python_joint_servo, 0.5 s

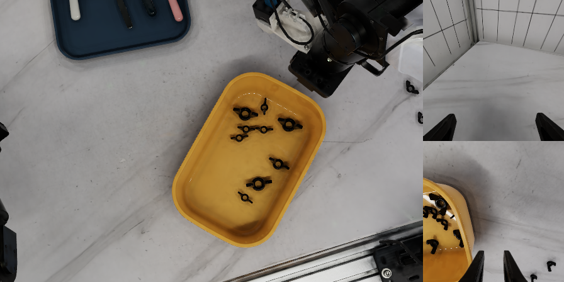R joints 19 100 76 -60 -3 -16, 315 -183 92, 8 8 -99, 59 -81 -2, 25. L joints -3 91 24 48 -22 -9, 395 349 99, 89 33 -32, 35 -94 3, 91. Camera 156 8 772, 14 -3 -99, -29 -96 -1
right.servo_j([0.324, 1.742, 1.325, -1.050, -0.053, -0.283])
right.gripper.move(0.025)
left.servo_j([-0.049, 1.588, 0.419, 0.830, -0.384, -0.157])
left.gripper.move(0.091)

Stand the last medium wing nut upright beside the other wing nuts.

right.servo_j([0.730, 1.674, 1.233, -1.126, -0.011, -0.009])
left.gripper.move(0.092)
